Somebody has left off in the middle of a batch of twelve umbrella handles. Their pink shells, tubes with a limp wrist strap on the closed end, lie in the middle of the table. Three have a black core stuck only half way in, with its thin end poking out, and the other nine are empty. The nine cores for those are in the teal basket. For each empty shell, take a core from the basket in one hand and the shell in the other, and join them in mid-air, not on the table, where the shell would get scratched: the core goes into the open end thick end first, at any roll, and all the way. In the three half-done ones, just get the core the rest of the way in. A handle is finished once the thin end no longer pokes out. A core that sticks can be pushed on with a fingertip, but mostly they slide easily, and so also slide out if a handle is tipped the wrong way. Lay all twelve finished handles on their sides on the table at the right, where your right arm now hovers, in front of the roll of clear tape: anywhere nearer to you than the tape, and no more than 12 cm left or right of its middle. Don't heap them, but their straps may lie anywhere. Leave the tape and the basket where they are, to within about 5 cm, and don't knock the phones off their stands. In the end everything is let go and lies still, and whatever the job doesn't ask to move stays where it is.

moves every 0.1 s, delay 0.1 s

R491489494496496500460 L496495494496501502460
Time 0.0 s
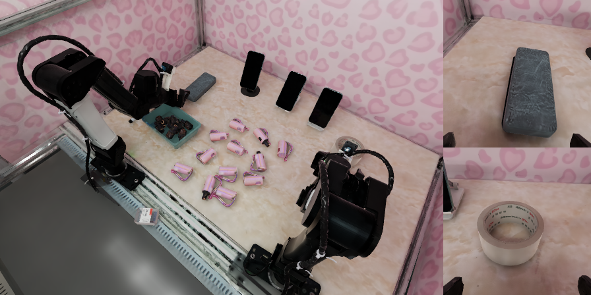C555 R597665353565532569575491434091 L457665439548539579586495450091

R483479488493492501460 L492491487493501504460
R481476488493491500465 L493488486493502504460
R477479485489488501486 L492488486491502505477
R473492484481485504493 L491495485487503508486
R475497485481486504500 L491499486487503508500
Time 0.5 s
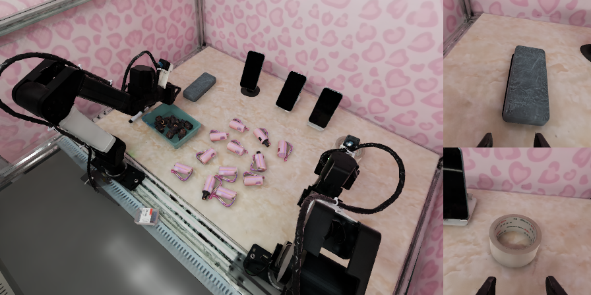C555 R590654348558535574581487443038 L455660435547546575586495449029

R473487488482484503500 L491497483486503509500
R469489488480481503500 L491500479484504510500
R475496490482485504500 L493500483487503508500
R470494493483483503500 L492498481487504509500
R465495495481482503500 L491500479485504510500
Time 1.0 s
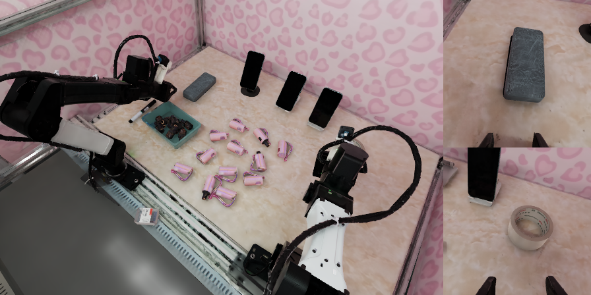C555 R583645345545546576589480459038 L452658430544559567585495448029

R459491499481479502500 L491497477484504511500
R456485503482477501500 L492494476485504511500
R456489504482476501500 L492497473484504511500
R457494505481476501500 L491499470483504512500
R458497505481476501500 L492500469483505513500
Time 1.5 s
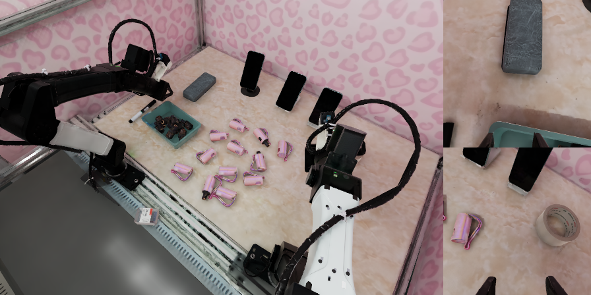C555 R569640348526562574596475488038 L450656424538575554584496446029

R458496504482476501500 L492500469483505513500
R458493504483476501500 L492502469483504514500
R458491505483476501500 L491504468483504515500
R458491505484476501500 L491503466484504515500
R457492504484476501500 L489502466484503515500
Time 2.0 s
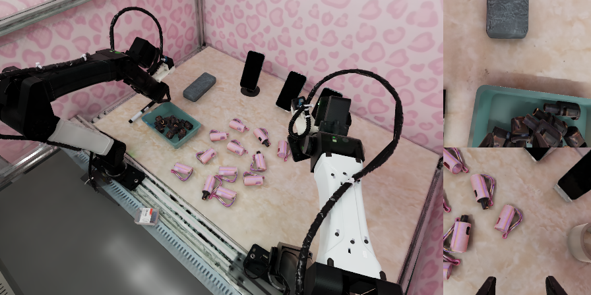C555 R554636353505576564595476522038 L449655414530588536581497442029

R456492502484476501500 L488501463484502514500
R456491502484476501500 L488501461484502515500
R455490502484476502500 L489500470488500511500
R454490502483476502500 L490500481492499508500
R467494497487482502500 L491499491496497505500
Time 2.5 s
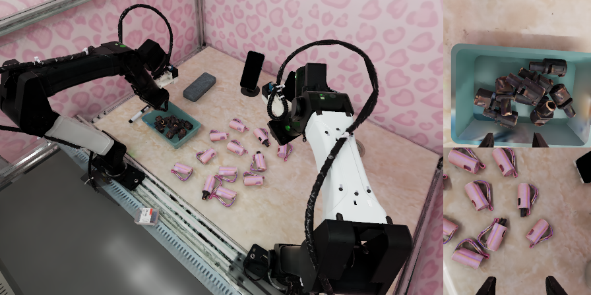C555 R538631359488586549583482552038 L448656402519596520578498437029

R466495496487483502500 L494498495498498503500
R467494494487484502500 L496497498499498502500
R465491499488484502500 L497497498
R467493498490486502500 L498497499
R473497494490489502500 L499499499
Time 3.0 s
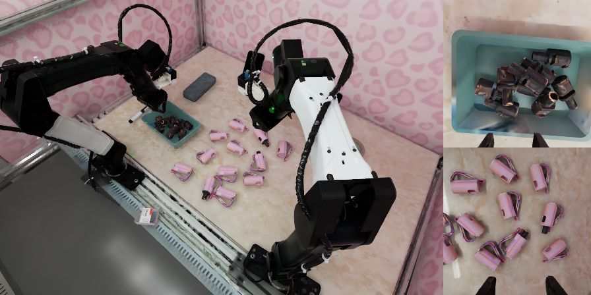C555 R524627363478591535570490571038 L446656401516597518579499439029

R477497493491490502500
R480496495492492502500
R483497495493493502500
R484498494493494502500
R486499493494494502500
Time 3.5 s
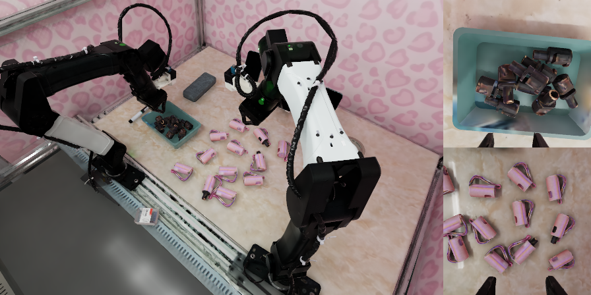C555 R518626364476593528564493576038 L446656400515597518580499439029

R486499494494494502500
R486499495494495502500
R487498496494495502500
R489500495495496502500
R493501493496497502500
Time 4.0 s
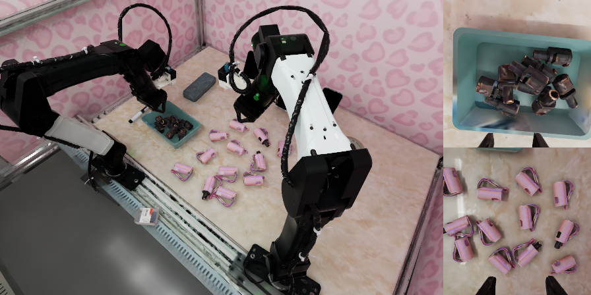C555 R514624365474593525561496579038 L446656400515597518579499439029

R494501492496497501500
R494501492496497501500
R494501493496497501500
R495501495497498502500
R497501497
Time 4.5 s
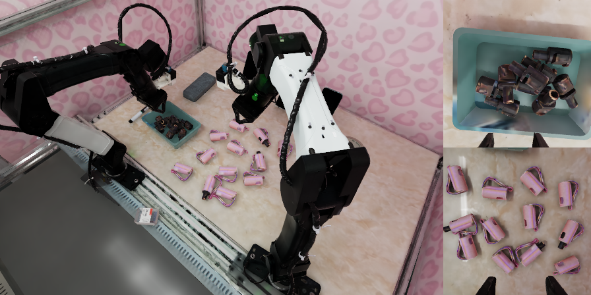C555 R513625363473594522559498580038 L446656400515597518579499439029

R499501498
hold
hold
hold
hold
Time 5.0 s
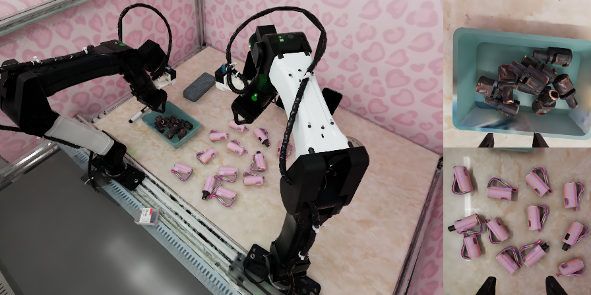C555 R513625363472594520559500581038 L446656400515597518579499439029

R507514499497506498500
R513528497494512498500
R513527498494512498500
R516524499496517497500
R520520502498521496500
R523526500496525494500
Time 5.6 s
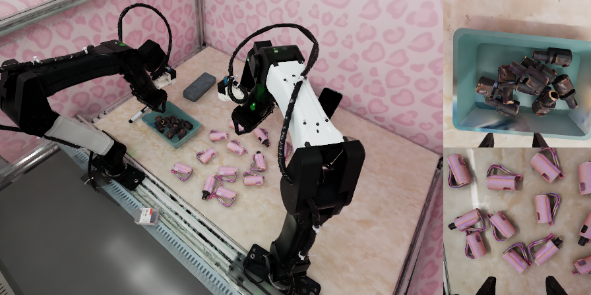C555 R515636361475596512567508574038 L446656400515597518579499439029

R524527499495527493500
R524525500495528492500
R524525500495529492500
R525527500495530492500
R525530499495530491500
